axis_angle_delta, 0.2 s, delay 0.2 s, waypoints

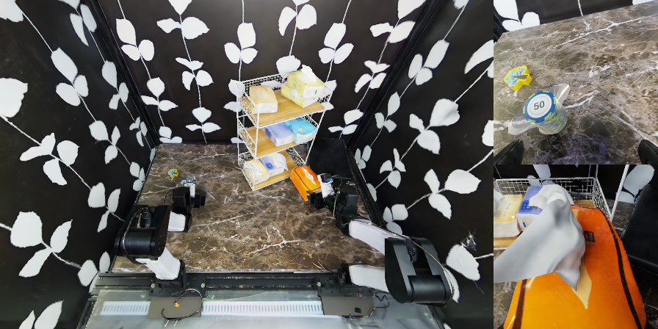R 353 -246 117, 84 32 -43, 35 -94 -1, 75. L 379 314 60, 87 8 -48, -1 -98 -18, 95. Camera -128 66 870, 64 -1 -77, 0 -100 1

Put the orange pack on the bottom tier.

right position: 0.9 -0.5 1.3; rotation: 0.11 -0.94 -0.32 4.6; gripper: 3.4
left position: 0.0 0.0 0.0
